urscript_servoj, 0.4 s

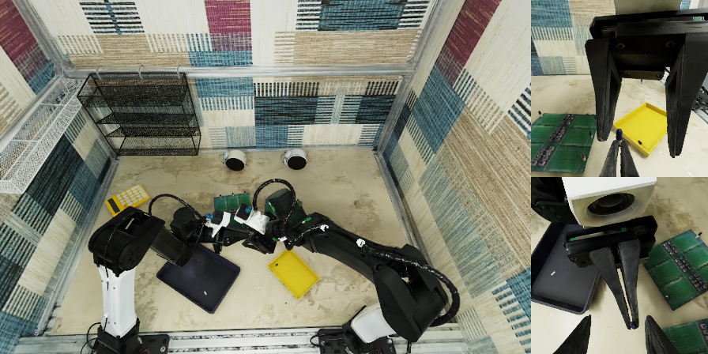R joints 37 84 52 -16 -27 -24, 262 -19 135, 21 72 -66, 95 -31 -4, 48. L joints -27 119 39 79 69 0, 277 -6 114, -9 -100 0, -100 9 1, 3. Camera -127 -61 884, 63 -1 -77, -3 -100 -1
servoj([0.6502, 1.4584, 0.9086, -0.2860, -0.4645, -0.4251]) # right
rq_move(122) # right
servoj([-0.4657, 2.0761, 0.6848, 1.3821, 1.1979, 0.0068]) # left
rq_move(247) # left

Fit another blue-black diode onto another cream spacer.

servoj([0.6344, 1.4709, 0.9230, -0.2637, -0.4432, -0.4273]) # right
rq_move(155) # right
servoj([-0.4657, 2.0819, 0.6848, 1.3879, 1.1979, 0.0045]) # left
rq_move(255) # left
